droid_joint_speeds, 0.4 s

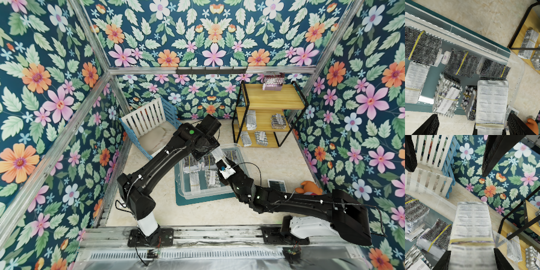R joints 63 74 35 24 42 -18, 269 -28 209, 92 33 -20, 39 -80 46, 41. L joints -44 98 108 -74 -8 -73, 305 49 261, 40 -20 -89, 44 -81 38, 73. Camera -120 73 885, 63 -1 -77, -1 -100 0

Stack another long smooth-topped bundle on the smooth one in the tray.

[0.04, 0.04, 0.03, 0.01, -0.04, -0.03, 0.70, -0.01, 0.01, -0.03, 0.03, 0.01, 0.00, 0.22]
